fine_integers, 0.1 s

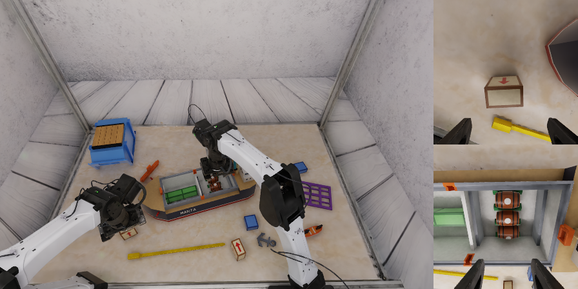R 362 -54 130, 9 3 -100, 25 -97 -1, 54. L 200 244 92, 20 11 -97, 44 -90 -1, 80. Camera -136 -49 865, 66 -1 -75, -2 -100 -1
36230,-5364,13001,-30938,-3965,-1386,5382,19999,24444,9166,-29802,-6928,-3334,7957

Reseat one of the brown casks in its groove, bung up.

36587,-5397,11563,-30994,-4072,-953,5528,20293,25191,9181,-29407,-7656,-3996,8020
